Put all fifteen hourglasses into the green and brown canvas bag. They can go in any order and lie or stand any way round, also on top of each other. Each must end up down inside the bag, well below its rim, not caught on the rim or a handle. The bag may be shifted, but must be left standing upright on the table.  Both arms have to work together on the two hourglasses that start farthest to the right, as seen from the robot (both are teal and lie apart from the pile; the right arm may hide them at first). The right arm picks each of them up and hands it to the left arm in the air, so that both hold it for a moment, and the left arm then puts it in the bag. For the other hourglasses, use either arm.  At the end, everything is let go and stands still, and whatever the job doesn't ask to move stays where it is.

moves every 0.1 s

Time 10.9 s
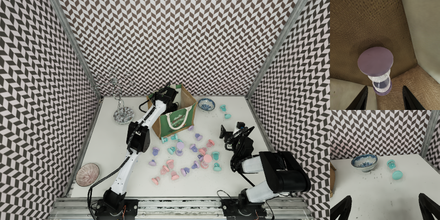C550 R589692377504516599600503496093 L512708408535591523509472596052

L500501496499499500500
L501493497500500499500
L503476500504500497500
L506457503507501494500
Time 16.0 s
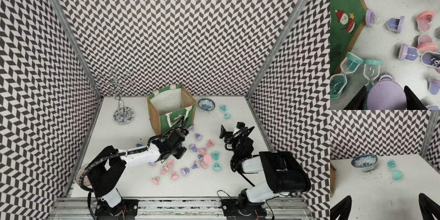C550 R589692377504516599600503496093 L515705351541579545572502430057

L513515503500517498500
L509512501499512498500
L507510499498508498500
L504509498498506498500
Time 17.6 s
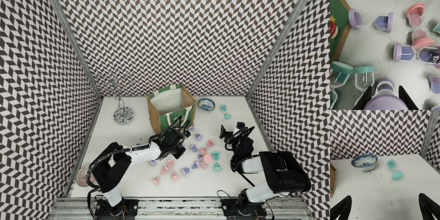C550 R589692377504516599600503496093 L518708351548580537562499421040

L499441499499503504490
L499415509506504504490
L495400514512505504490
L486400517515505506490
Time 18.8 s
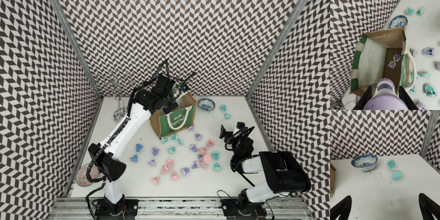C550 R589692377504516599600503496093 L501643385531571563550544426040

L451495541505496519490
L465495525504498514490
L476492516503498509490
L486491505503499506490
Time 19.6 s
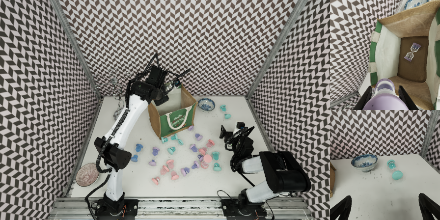C550 R589692377504516599600503496093 L491644396520573566545553428040

L494492499502498501490
L495492499
L496492499
L497493499
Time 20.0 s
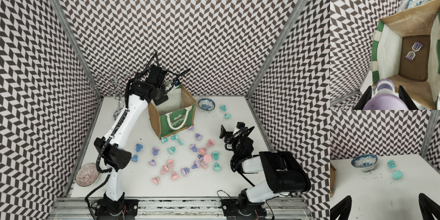C550 R589692377504516599600503496093 L490642396519572567545554429040

L498496499
L499499499
hold
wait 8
L500498499
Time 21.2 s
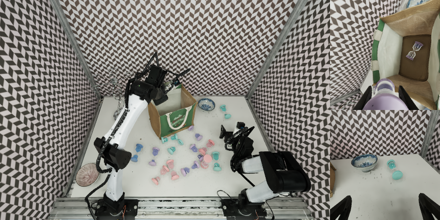C550 R589692377504516599600503496093 L490643396518572567545554429040

L500497499
L500497499
L500497499
hold
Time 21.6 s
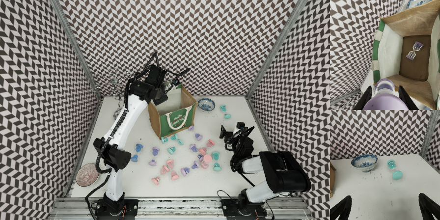C550 R589692377504516599600503496093 L489642396518572567545554429040

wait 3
L505507505499500500490
L509515510498500500490
L515537519493498501490
L521559528489497503490
L521579532485496505490
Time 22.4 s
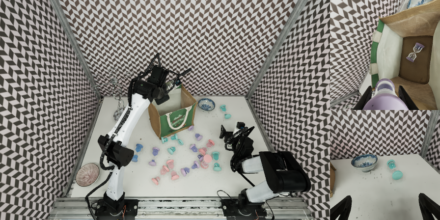C550 R589692377504516599600503496093 L492649400517574565546552428040

L516589528482496507490
L508580518483495508490
L504566511486496508490
L500559505487496508490
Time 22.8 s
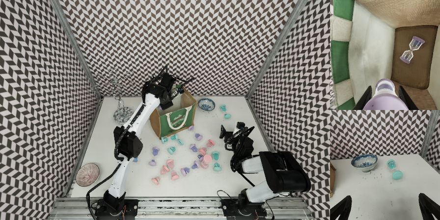C550 R589692377504516599600503496093 L495671406510585552543544421040

L498559502486497509490
L496564497484497509490
L494568493482497510490
L491569486480495509490
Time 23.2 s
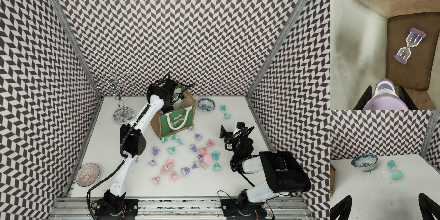C550 R589692377504516599600503496093 L495685406504591542541537417040

L489569483478494508490
L488562482479492506490
L488557482480491505490
L491543484484492503490
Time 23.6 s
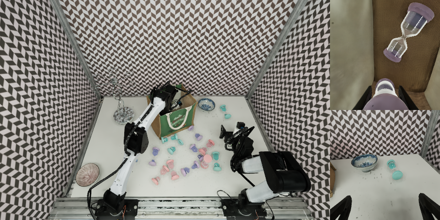C550 R589692377504516599600503496093 L492699403496596528544527415040

L494533487488494502490
L497524489491496502514
L498522490492497502513
L498521490492498502511
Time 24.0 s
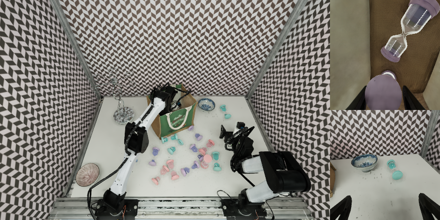C550 R589692377504516599600503496093 L491701402496596526547525415052

L498521490492498502500
L498521490492498502500
L498521490492498502500
L500515495495499502500
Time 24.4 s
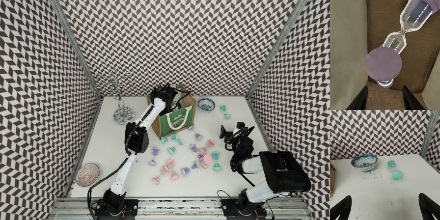C550 R589692377504516599600503496093 L491703401495597523548523415052

L502506500499500501500
L507484507507502498500
L510465512513503496500
L513450515517504494500
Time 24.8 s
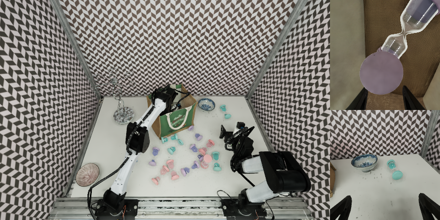C550 R589692377504516599600503496093 L492705403495597524548523415052

L513435515520505492500
L513425512521506490500
L513423509520507490500
L510426504518506489500
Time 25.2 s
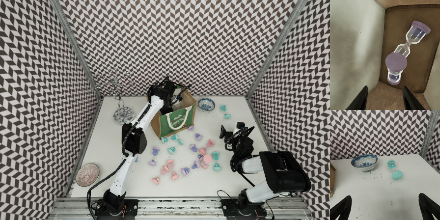C550 R589692377504516599600503496093 L494688406504592539548532419052

L509430500517506489500
L508429491516506489500
L506425485516507489500
L506422472517507489500
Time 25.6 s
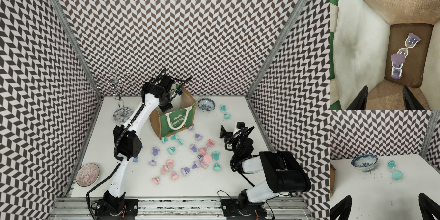C550 R589692377504516599600503496093 L494672403513587548549536421052

L507423462518507489500
L508434447517508491500
L510443440517508492500
L510467438515508495500
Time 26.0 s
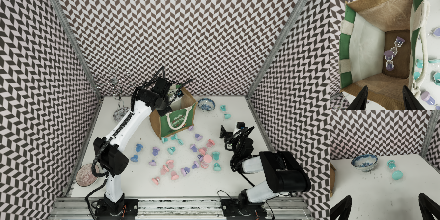C550 R589692377504516599600503496093 L495657384523581555545541421052

L510486440513508497500
L508511449510506499500
L507525457509504499500
L506543473507502500495
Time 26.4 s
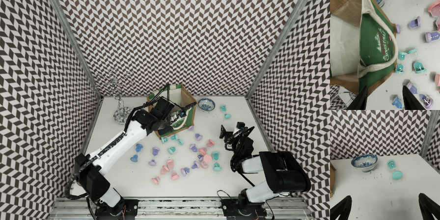C550 R589692377504516599600503496093 L497666363526581553535543417051

L506554485506500500495
L507560504506499500500
L508562516506498501500
L511553524507499501500
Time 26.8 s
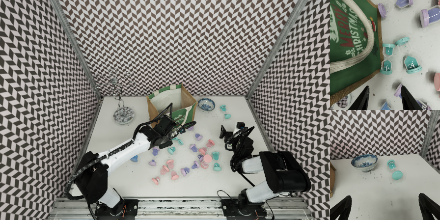C550 R589692377504516599600503496093 L497691359521585549532542415048

L512549527507500502500
L509533522507500501500
L506519518507500500500
L504503514507500499500
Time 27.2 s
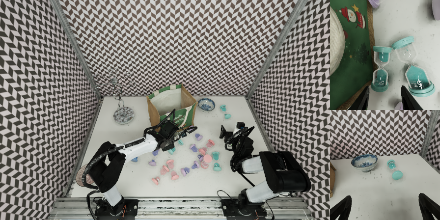C550 R589692377504516599600503496093 L499704363518585549531542415048

L502498511507500499500
L500497508506500500500
L499498506505501501500
L498499505504501501500
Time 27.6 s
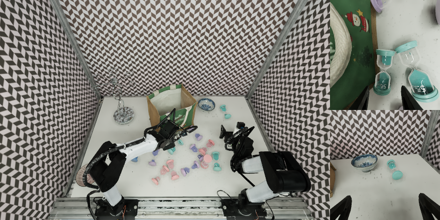C550 R589692377504516599600503496093 L500704364519584551531544416048

L498500504504501501500
L498499504503500501500
L499498503
L500497502
